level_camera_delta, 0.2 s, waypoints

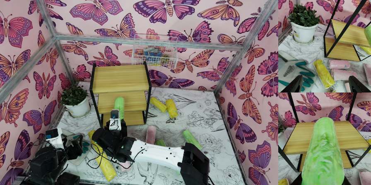R -89 650 397, -1 28 96, 100 -1 1, 41. L -280 643 287, 7 39 92, 96 -29 5, 73. Camera 882, 2 75 67, 100 -3 0

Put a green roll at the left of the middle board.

R463495523497496497483 L500500500499501500499
